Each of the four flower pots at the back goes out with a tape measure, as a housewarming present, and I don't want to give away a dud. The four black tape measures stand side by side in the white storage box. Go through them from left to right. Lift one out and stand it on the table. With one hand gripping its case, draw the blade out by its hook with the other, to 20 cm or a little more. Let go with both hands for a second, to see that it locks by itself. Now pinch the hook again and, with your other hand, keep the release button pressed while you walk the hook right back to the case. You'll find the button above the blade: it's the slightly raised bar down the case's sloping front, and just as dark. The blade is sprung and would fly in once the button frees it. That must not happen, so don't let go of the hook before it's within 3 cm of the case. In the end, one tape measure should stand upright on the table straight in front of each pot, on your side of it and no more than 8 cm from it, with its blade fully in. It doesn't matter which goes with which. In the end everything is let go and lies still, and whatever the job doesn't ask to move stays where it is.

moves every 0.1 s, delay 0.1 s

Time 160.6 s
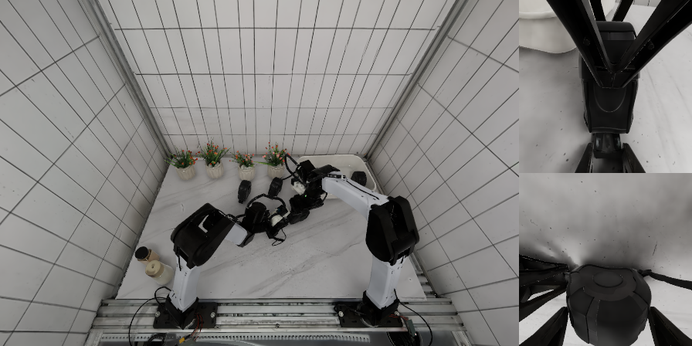C550 R545682353485599502592513538076 L530696348582547533538499407023

L505503503499498499518
L502503502499499499518
L500502502499499499513
L496502506
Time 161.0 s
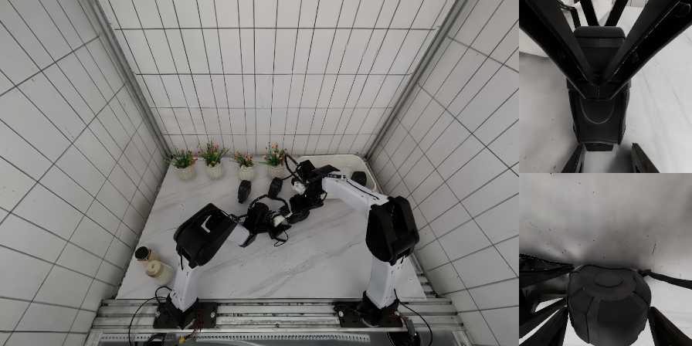C550 R545682353485599502592513536076 L532696347583546532537499407039

L496502505
L497502504
R500500499500498500518 L497502504
R500500499500498500518 L497502504
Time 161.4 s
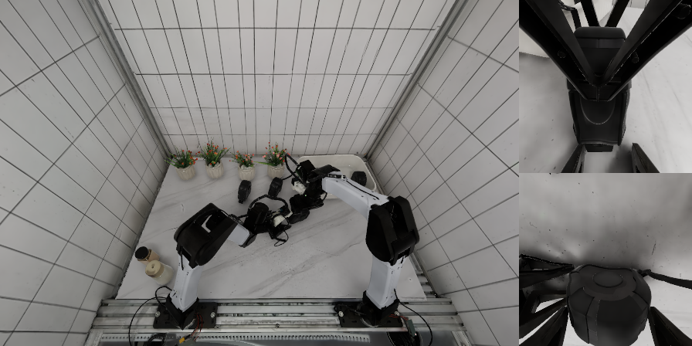C550 R544682353484599502592514536081 L532696347583546532537499407039

R500500501501499500512 L497502504
R500496504 L497502504
R499496505 L496502504
R500496504 L497502504
R503477503 L497502504
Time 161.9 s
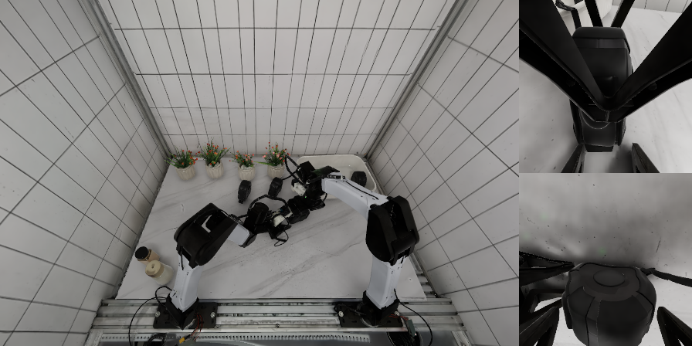C550 R545683352484599501592514536093 L532696347583546532537499407039

R506459502 L497502504
R518450511504501500500 L496502504
R532451517505504499500 L497502504
R550460523506507498500 L497502504
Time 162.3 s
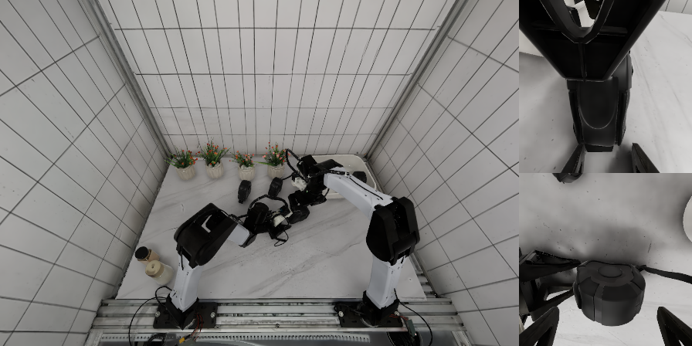C550 R547673356483599504592514536093 L532696347583546532537499407039

R558466527507508497500 L497502504
R560469531509508497500 L497502504
R559470534510507498500 L497502504
R556475534510507498500 L491496502
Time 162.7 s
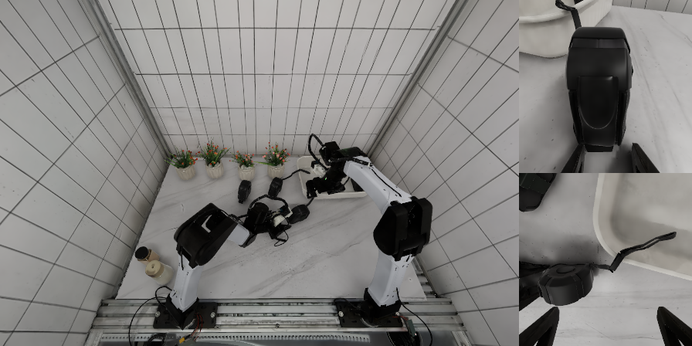C550 R567664366486598512596510526093 L532696347583546532537499407039

R555481535509506497500 L485490499
R554493534507506497500 L481483496499498501500
R553500535506506497500 L478475494
R554507534506507497491 L485462499499499505523
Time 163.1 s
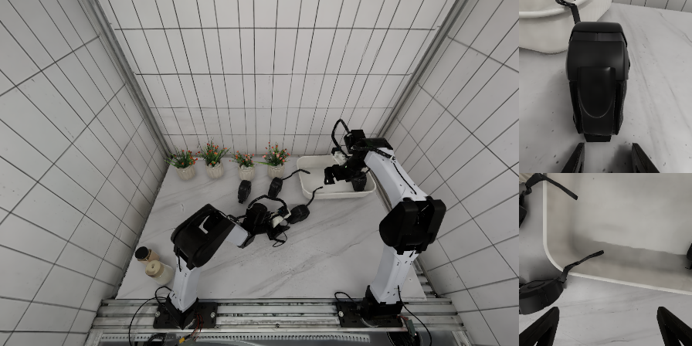C550 R585659377489597522598507518093 L528696344581550531537497407039

R554508536508507497491 L494448506499499507523
R553510537509507497490 L503437512501499508529
R553510540510507498494 L511428519505499506518
R553511542511507497492 L516436520508500503509
